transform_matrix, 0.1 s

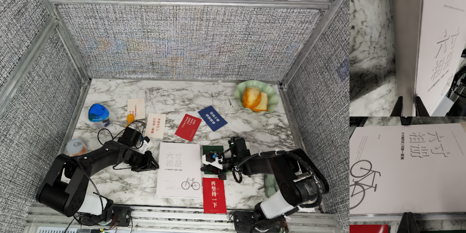R 200 -91 32, -1 86 -52, 100 -1 -4, 0. L 197 122 45, -1 -66 -75, 2 -75 66, 14. Camera -132 24 933, 56 2 -83, 4 -100 0
right matrix: 0.040 0.999 -0.014 0.200 0.516 -0.008 0.857 -0.091 0.856 -0.041 -0.516 0.032; gripper: 0.000
left matrix: 1.000 0.021 -0.010 0.197 0.009 -0.751 -0.660 0.122 -0.022 0.660 -0.751 0.045; gripper: 0.014

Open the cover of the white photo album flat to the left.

right matrix: 0.021 1.000 -0.004 0.198 0.538 -0.008 0.843 -0.096 0.843 -0.020 -0.538 0.026
left matrix: 1.000 0.013 -0.014 0.196 0.001 -0.769 -0.639 0.123 -0.019 0.639 -0.769 0.037
